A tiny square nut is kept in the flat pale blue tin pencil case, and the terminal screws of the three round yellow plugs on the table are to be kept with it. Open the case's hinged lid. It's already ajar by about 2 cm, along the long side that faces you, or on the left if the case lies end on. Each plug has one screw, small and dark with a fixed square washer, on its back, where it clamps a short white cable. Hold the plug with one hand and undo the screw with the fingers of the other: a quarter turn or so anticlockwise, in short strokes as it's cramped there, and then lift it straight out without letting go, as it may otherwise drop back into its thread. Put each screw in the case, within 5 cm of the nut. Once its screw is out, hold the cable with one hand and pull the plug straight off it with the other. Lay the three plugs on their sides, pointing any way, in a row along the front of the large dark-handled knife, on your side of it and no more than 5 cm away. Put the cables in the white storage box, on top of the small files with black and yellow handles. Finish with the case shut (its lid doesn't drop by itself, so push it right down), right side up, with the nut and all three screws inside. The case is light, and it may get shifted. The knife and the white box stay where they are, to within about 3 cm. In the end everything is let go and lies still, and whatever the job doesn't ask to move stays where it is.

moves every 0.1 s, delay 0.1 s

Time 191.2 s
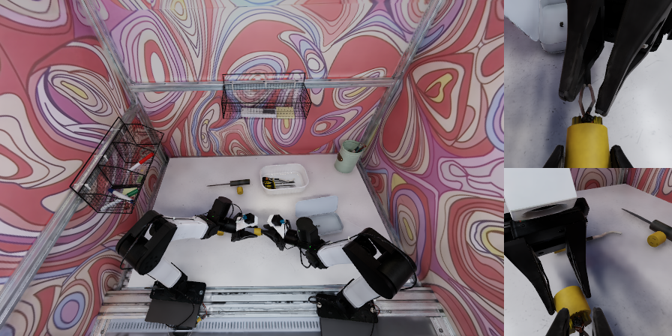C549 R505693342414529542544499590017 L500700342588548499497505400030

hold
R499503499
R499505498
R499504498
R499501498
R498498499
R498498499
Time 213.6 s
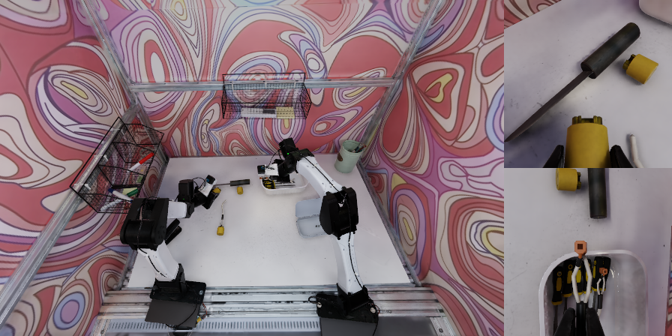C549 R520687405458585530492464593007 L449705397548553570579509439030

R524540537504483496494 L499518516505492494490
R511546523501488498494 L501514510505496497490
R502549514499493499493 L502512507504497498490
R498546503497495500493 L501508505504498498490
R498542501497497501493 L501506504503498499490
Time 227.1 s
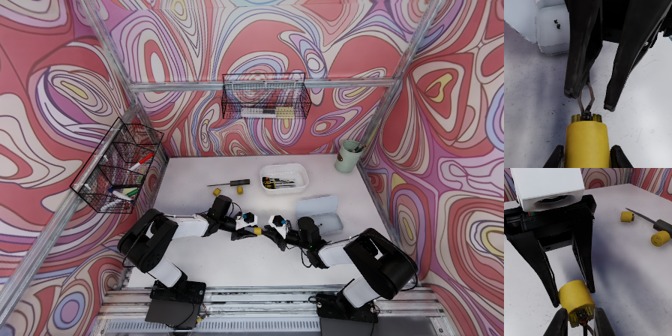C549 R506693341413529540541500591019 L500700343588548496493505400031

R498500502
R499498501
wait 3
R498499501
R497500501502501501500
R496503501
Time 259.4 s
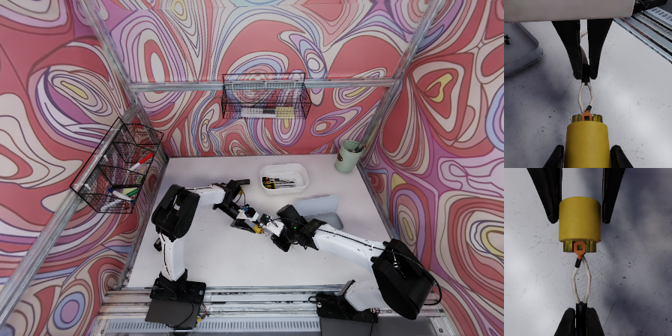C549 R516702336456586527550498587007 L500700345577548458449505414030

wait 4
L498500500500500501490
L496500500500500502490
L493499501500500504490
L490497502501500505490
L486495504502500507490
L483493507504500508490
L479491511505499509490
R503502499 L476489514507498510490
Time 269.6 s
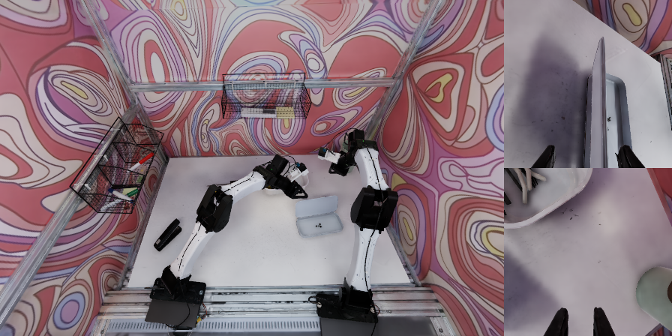C549 R589683409479591537550478584019 L554689380584552487518449416043

R501509500 L504486501503503495500
R501508501 L504488501503503495500
R501506501 L504488502503502496500
R501504501 L503490502503502496500
R501504501 L502494502502501498500
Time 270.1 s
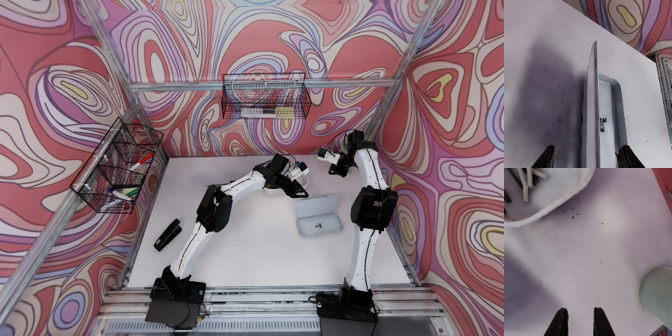C549 R589685409478591536550479584019 L554687380585551485516449416043

R501504501
R501504501
R501504500
R501504500
R501503500
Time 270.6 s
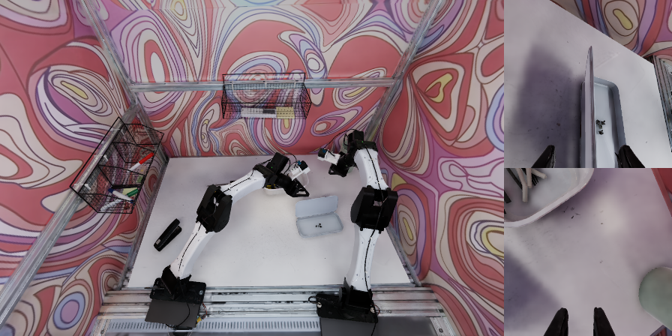C549 R589685409479591536550479584019 L555685380586549485514450414043

R501503500
hold
hold
hold
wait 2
L502501500502499500484
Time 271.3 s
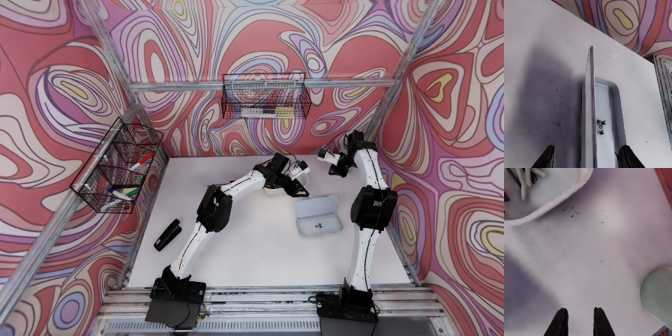C549 R589686409479591536551479584019 L555685380586549485514450414043

L504502501505499499484
L506506498507498500491
L507512494508498501500
L507516487507499502500
L507512485507499500500
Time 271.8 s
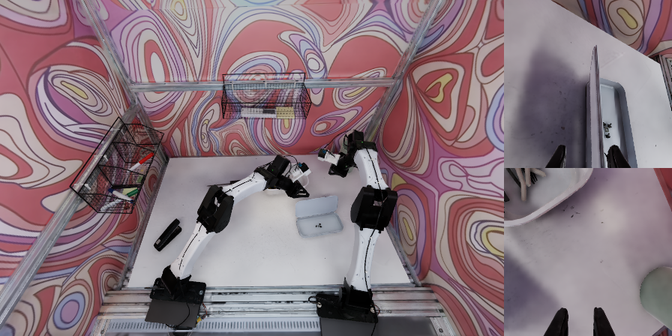C549 R589686409479591536551479584019 L557689379586550487514453413028

L504507488506499499500
L501502491505499499500
L500492496504499498500
L499488498504499498500
L498486498503499498500
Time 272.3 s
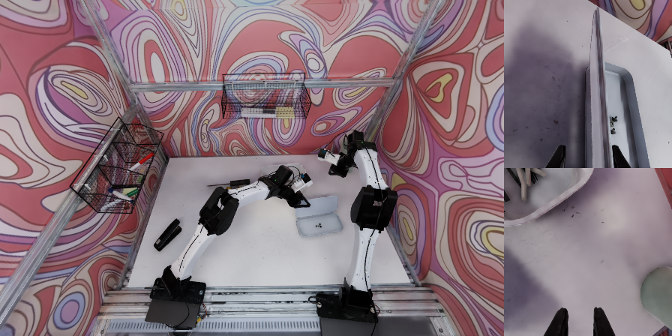C549 R589686409478591535551479584019 L558699374584552487514455412028

L498486498503498499500
L498484498503499499500
L499482498503499499500
L499482498503499499500
L499482498503499499500
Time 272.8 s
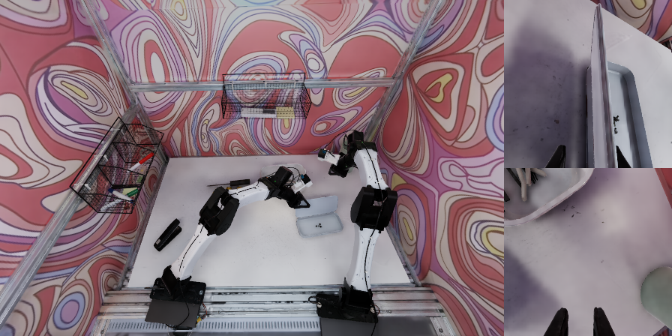C549 R589686409478591535551479584019 L558699374584552487514455412028

L499483498
L499487500
L499495500
L498503500
L498507500
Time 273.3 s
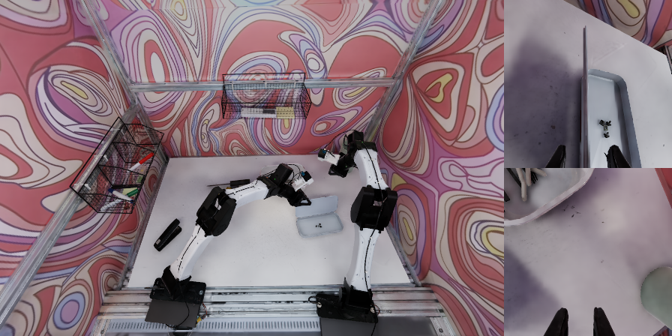C549 R589686409478591535551479584019 L558694374586551489514458410028

L499505500
L500503500
L500503500
L500503500
L500502500
L500503500
L500502501
L500502500
L500502500
L500503500
L500502500
L500502500499500500495
L500502500499500500495
L500502500499500500492
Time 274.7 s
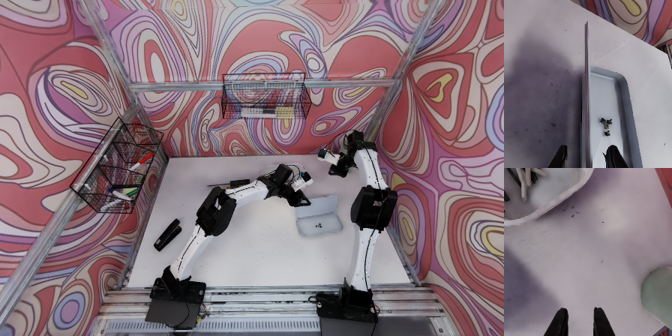C549 R589686409478591535551479584019 L558694374585551489514458410025

L500502500499500500492
L500502500499500500492
L500502500499500500492
L500502499499500500494
L500502499499500500495
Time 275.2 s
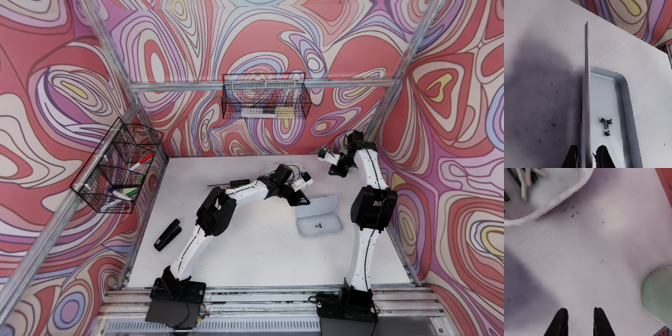C549 R589686409478591535551479584019 L558694374585551489514458410010

L500502500499500500495
L500502500499500500495
hold
hold
hold
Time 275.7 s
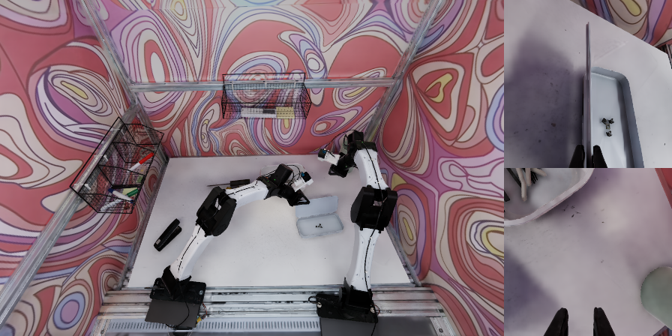C549 R589686409478591535551479584019 L558694374585551489514458411003

L500501499500500500506
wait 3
L500501502506498501500
L501500505512497502500
L500498504522496504500
L500496500531495506500
L499494496538494508500
L499493495542494509500
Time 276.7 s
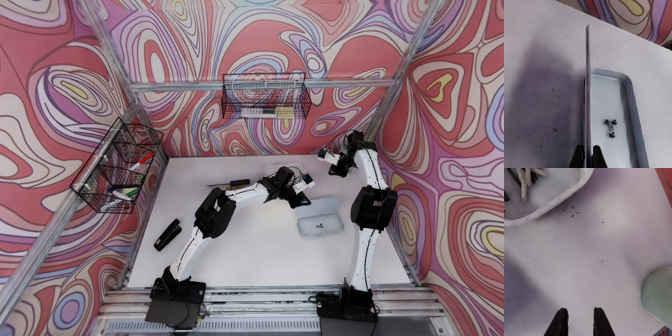C549 R589686409478591535551479584019 L559694372586551494514466407003

L499494494543494509500
L497495494544494509500
L496496494543493509500
L496496494543493509500
L495497495542493508500
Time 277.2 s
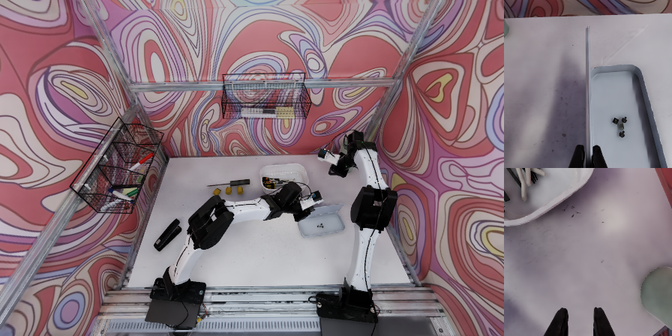C549 R589686409478591535551479584019 L561692363582552523516517403003

L494497494541493508500
L494498494540493507500
L493498495540493507500
L493499495539493507500
L495501494539493506500
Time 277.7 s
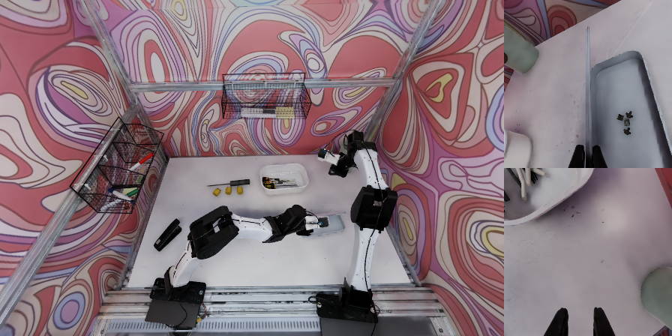C549 R589686409478591535551479584019 L562695354578542545513560421003

L498504495536495505500
L499507495533496505500
L498509496524498505500
L497512496516499505500
L496509499510498504500
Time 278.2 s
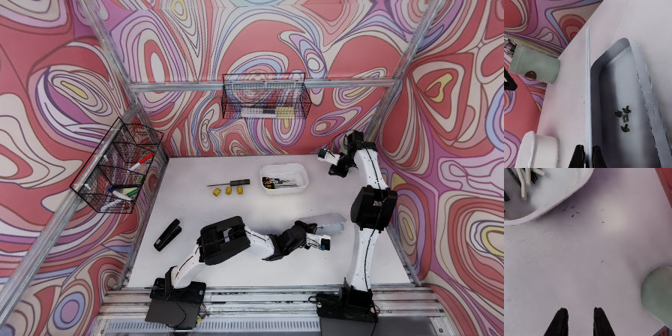C549 R589686409478591535551479584019 L563700349577529558508585447003

L496506501506498503500
L495505502504497503500
L495505502502497503500
L495504502502497503500
L495504502502497503500
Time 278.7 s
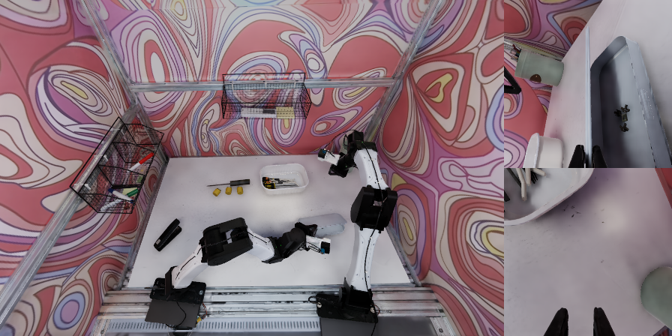C549 R589686409478591535551479584019 L563701348577526558507587452003

L496504502502497503500
L496504503501498502500
L497504502
L498503502
L499503501
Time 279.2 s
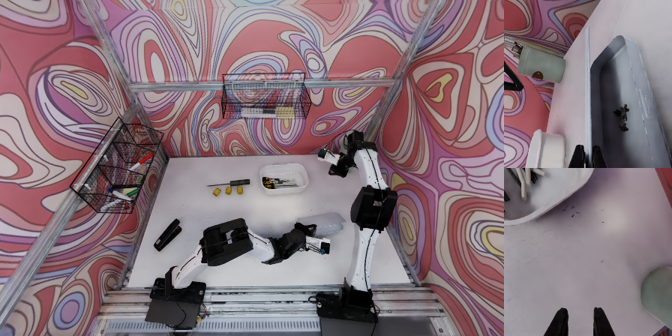C549 R589686409478591535551479584019 L562701348575526561507588453003

L499503501
L499503500
L499503500
L500503499
L500503499
L500503499
L499503500
L499503500
L500503499
L500503499
L499503500500499502514
L498503501500499502508
L498500496500497502500
L499490492500495499500
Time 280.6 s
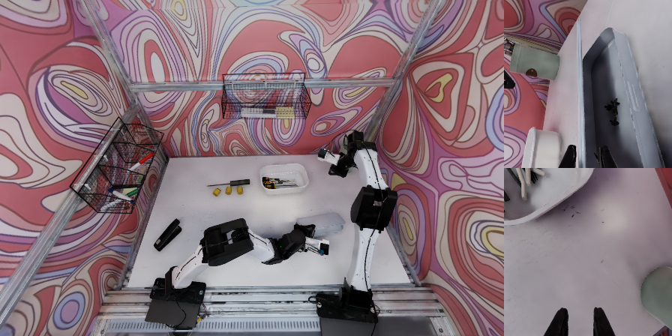C549 R589686409478591535551479584019 L561705348573530561503588453012

L502486487497495500500
L504482483494494500500
L507473491487493498500
L509468498481492499500
L509468509479492498500
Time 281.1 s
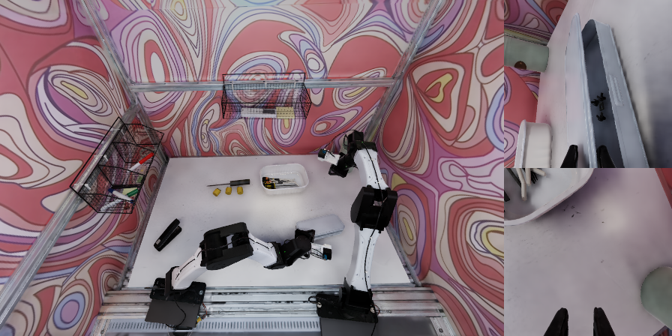C549 R589686409478591535551479584019 L561707344567538563500586448011

L508469514478492497500
L507476519479492496500
L505483523479491497500
L506491516481491496500
L511496508483492495500
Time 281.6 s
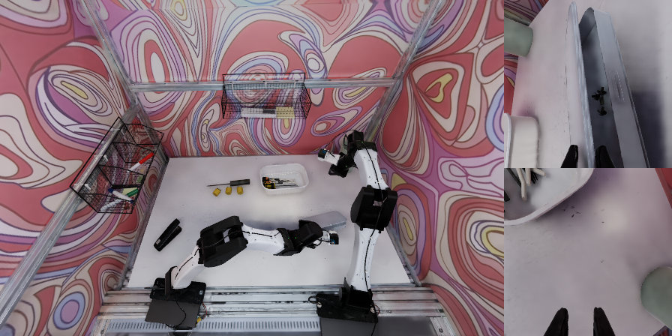C549 R589686409478591535551479584019 L563703350559554560504572431011

L515502498487493494500
L518503494490495493500
L518499493494496491500
L518494495497498489500
L518490495499499489500
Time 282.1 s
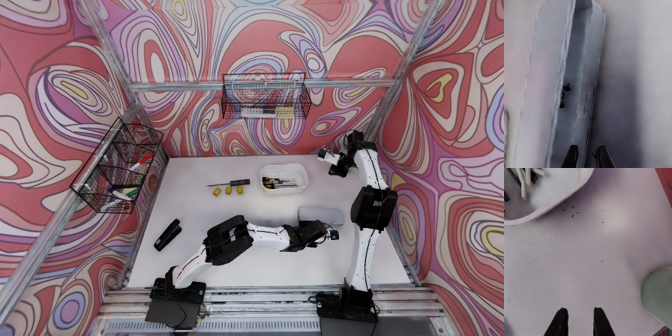C549 R589686409478591535551479584019 L563712351552564556507562422011

L518488498499500489500
L517486500500499489500
L516486501500499489500
L516482501500499489500
L516480501500499489500
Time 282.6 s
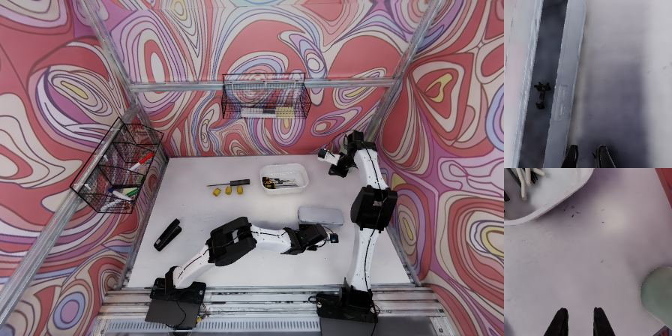C549 R589686409478591535551479584019 L564716349552565555507561421011

L515480501500499489500
L515480501500500489500
L515480501501500489500
L515480501501500490500
L513482501501500491500
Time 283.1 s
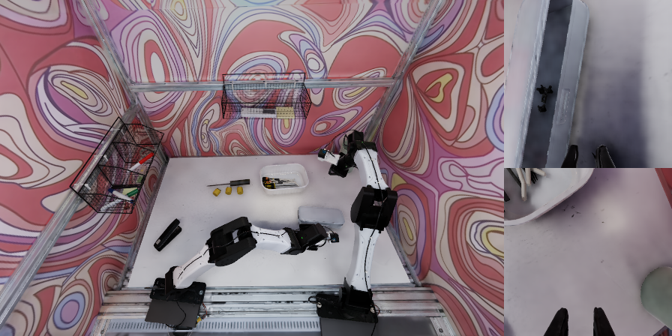C549 R589686409478591535551479584019 L565715349554564555509561421011

L510485500500500493500
L508488500500500495500
L505490500500500497500
L504491501
L503492501
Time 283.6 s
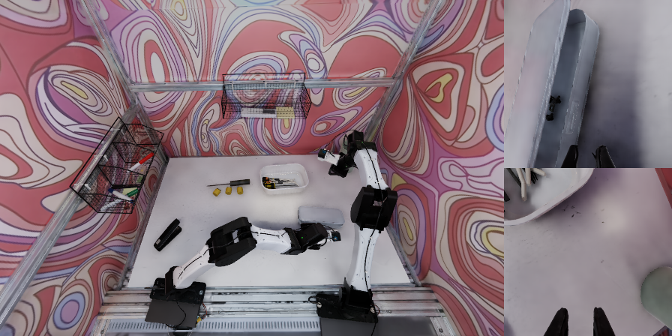C549 R589686409478591535551479584019 L567713349557561555513560421011

L502493501
L501495500
L499497500
L499497500
L499497500
L499498500
L499498500
L499498500
L499498500
L500498500
L500497500
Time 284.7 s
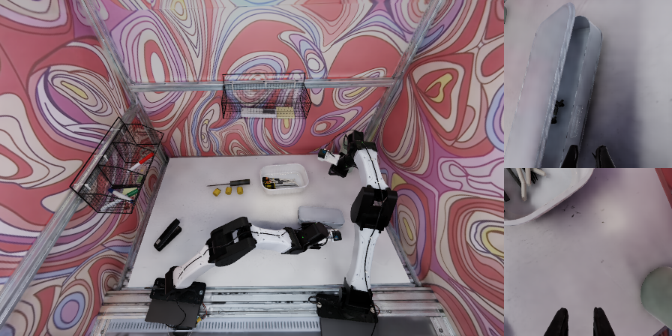C549 R589686409478591535551479584019 L567712350557560555513560421011

L500497500
L500497500
L501496500
L501497500
L501498500
